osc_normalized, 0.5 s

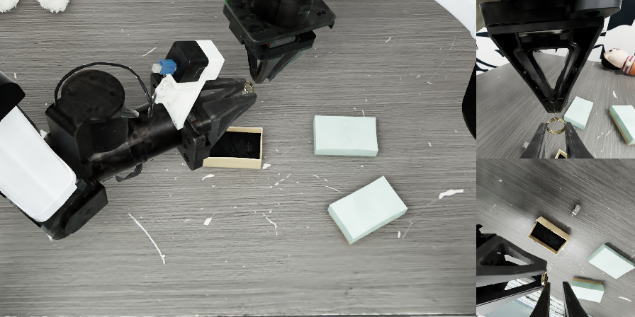R 297 -25 145, -15 16 -98, 47 -86 -21, 15. L 279 1 121, 50 -86 -11, -86 -50 0, 17. Camera -122 14 733, 46 -2 -89, 0 -100 2

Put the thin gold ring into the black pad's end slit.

[0.004, -0.004, -0.002, 0.004, 0.005, -0.006, 0.69, -0.001, -0.002, 0.006, -0.007, -0.005, -0.002, 0.72]
